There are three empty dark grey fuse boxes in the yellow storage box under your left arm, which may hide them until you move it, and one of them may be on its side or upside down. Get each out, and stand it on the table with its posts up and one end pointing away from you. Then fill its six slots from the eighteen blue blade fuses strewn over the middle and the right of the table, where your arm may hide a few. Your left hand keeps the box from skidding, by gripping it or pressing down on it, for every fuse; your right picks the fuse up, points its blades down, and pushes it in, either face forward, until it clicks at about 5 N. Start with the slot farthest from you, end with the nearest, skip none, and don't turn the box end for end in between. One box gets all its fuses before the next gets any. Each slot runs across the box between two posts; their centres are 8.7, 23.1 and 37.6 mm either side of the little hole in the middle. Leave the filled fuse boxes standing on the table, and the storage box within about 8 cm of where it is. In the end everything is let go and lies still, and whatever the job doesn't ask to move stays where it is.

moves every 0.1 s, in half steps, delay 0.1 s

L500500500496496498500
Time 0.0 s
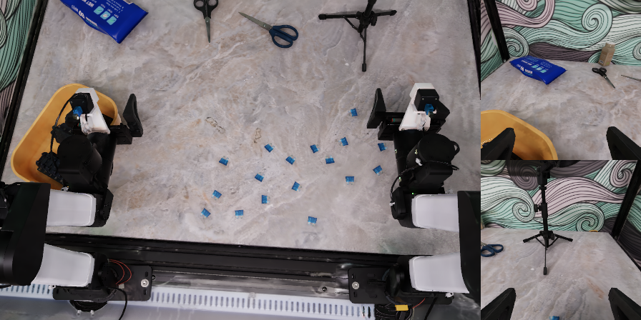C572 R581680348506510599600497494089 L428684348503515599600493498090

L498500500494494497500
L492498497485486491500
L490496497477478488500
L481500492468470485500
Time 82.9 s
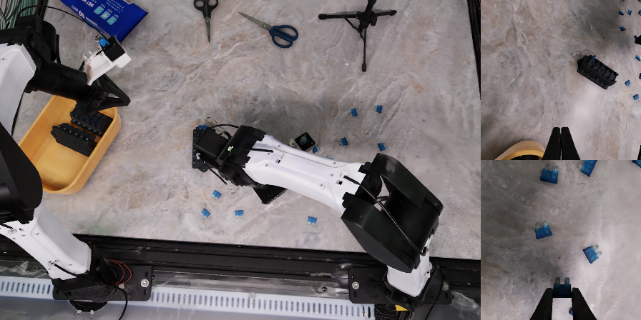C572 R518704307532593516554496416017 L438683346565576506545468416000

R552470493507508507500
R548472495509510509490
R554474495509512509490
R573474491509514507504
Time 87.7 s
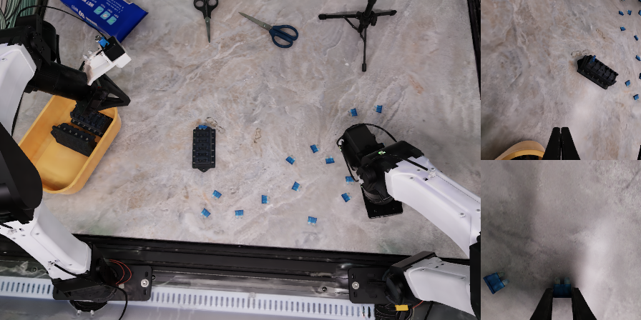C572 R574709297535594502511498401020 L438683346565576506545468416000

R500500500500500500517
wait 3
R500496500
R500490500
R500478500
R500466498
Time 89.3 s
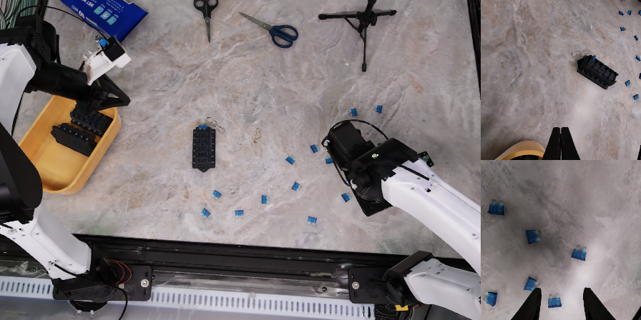C572 R564699301531594514540500409039 L438683346565576506545468416000

R435492514496462496500
R435492516496466496500
R432492519498466496500
R424492522498464496500
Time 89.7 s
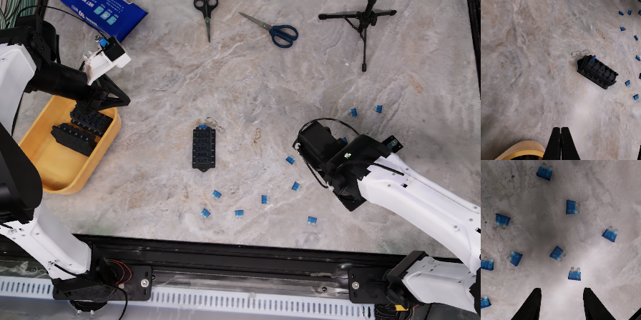C572 R552697304528594520559499420039 L438683346565576506545468416000

R420492522498464498506
R420492522498466498506
R416492524498466498500
R439498516498474496500
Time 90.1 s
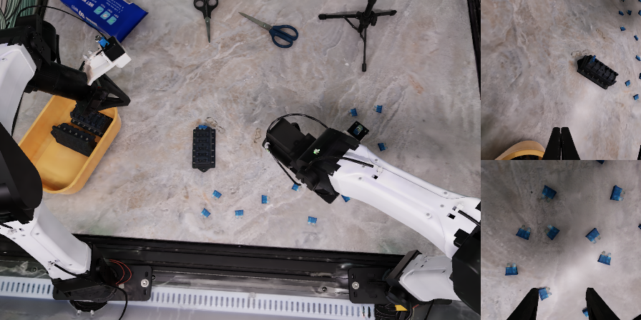C572 R539695308524594525573500432045 L438683346565576506545468416000

R441498514498474496500
R435498514498472496500
R418496520498468498500
R437500516498474498500
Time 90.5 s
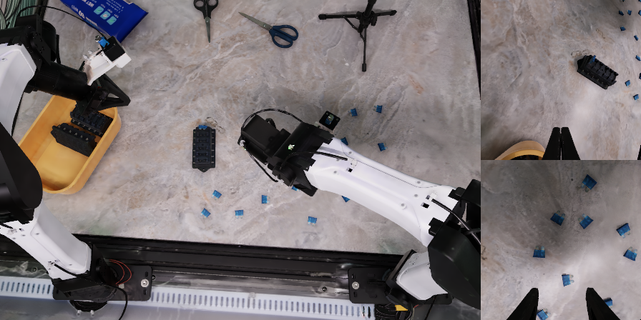C572 R528694311520594528582499443045 L438683346565576506545468416000

R439502514498474496506
R433500515498472496506
R416498520498466498500
R435502514498472498500
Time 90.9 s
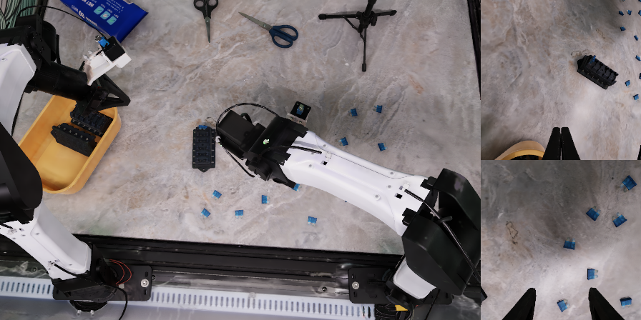C572 R517692315516594531589500455050 L438683346565576506545468416000

R437504512496472496500
R431504513496468496500
R413504519496464496500
R409506515496460498500
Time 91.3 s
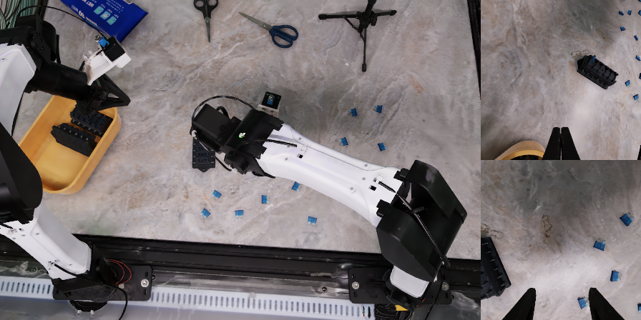C572 R506691319512593533595499468050 L438683346565576506545468416000

R409508515496460496500
R417510512494460497500
R413512513494466497500
R419516510492472497500
